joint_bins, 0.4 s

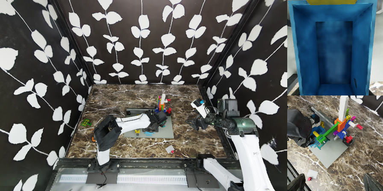R joints 2 53 72 -72 -31 -33, 202 -214 304, 51 53 -68, 71 -71 -2, 87. L joints -58 106 76 -51 -12 -57, 226 8 79, 26 -2 -97, 0 -100 2, 62. Camera -124 59 883, 63 0 -77, 1 -100 1

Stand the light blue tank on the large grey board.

128 128 128 128 128 128 242 128 130 122 136 128 128 58
